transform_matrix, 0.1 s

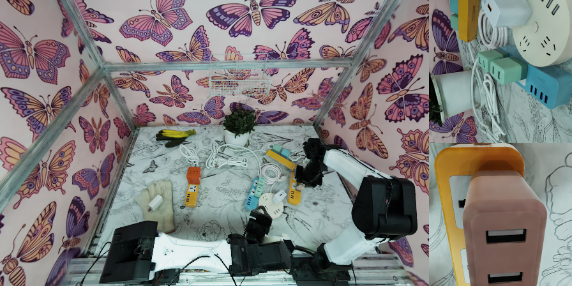R 306 -319 66, -1 0 -100, -38 -92 0, 27. L 142 -82 150, 79 -35 -51, -47 20 -86, 79. Camera -50 70 802, 64 0 -77, -1 -100 -1
right matrix: 0.924 -0.382 -0.010 0.306 -0.382 -0.924 0.002 -0.319 -0.010 0.002 -1.000 0.066; gripper: 0.027
left matrix: -0.401 -0.466 0.789 0.142 -0.916 0.197 -0.349 -0.082 0.007 -0.863 -0.506 0.150; gripper: 0.079

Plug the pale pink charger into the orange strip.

right matrix: 0.924 -0.382 -0.010 0.307 -0.382 -0.924 0.002 -0.319 -0.010 0.002 -1.000 0.069; gripper: 0.044
left matrix: -0.400 -0.466 0.789 0.142 -0.916 0.197 -0.349 -0.082 0.007 -0.863 -0.505 0.150; gripper: 0.080
